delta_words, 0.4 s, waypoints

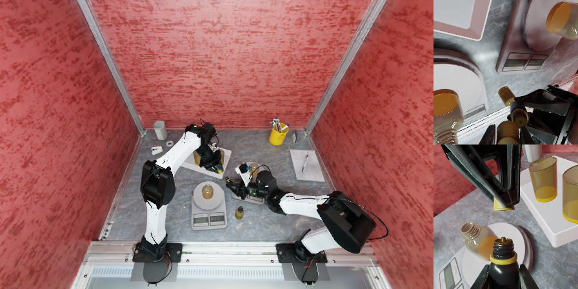R 63 744 390, -87 31 40, 49 35 80, 25. L 13 704 438, 50 84 -22, 86 -50 7, 20. Camera 872, 0 76 65, 100 0 0

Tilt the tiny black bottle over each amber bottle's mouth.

R down 8 away 4 tipaway 3 cw 2 tipright 2 close 15 L right 16 down 4 near 8 tipaway 1 cw 1 tipright 2 close 13
